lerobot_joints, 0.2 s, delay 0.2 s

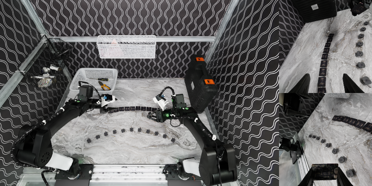R joints 9 74 50 -34 -55 -7, 262 -124 189, 18 86 -49, 62 -48 -62, 37. L joints -15 85 57 -14 50 55, 336 90 200, 28 -85 -44, -94 -15 -30, 56. Camera -125 -62 879, 63 0 -78, 0 -100 0
{"right_j1.pos": 9.4, "right_j2.pos": 73.5, "right_j3.pos": 50.4, "right_j4.pos": -33.8, "right_j5.pos": -54.7, "right_j6.pos": -6.6, "right_grip.pos": 40, "left_j1.pos": -14.9, "left_j2.pos": 85.5, "left_j3.pos": 57.3, "left_j4.pos": -14.4, "left_j5.pos": 49.8, "left_j6.pos": 55.2, "left_grip.pos": 60}

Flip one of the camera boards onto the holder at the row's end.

{"right_j1.pos": 6.0, "right_j2.pos": 70.4, "right_j3.pos": 53.8, "right_j4.pos": -57.1, "right_j5.pos": -37.5, "right_j6.pos": -28.9, "right_grip.pos": 34, "left_j1.pos": -15.3, "left_j2.pos": 94.7, "left_j3.pos": 69.3, "left_j4.pos": -35.0, "left_j5.pos": 32.9, "left_j6.pos": 58.2, "left_grip.pos": 62}
